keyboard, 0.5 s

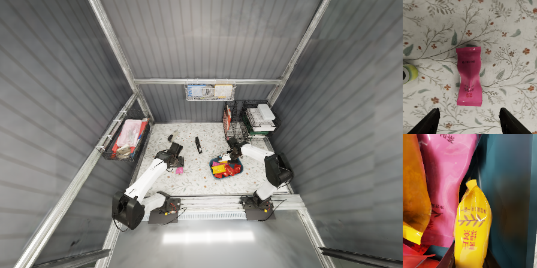R 214 842 402, -19 98 6, -13 -8 99, 19. L -177 754 344, -2 94 33, 99 -2 12, 67. Camera 882, 0 78 63, 100 0 0

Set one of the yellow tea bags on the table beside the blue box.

R> d2 r66 s7 x13
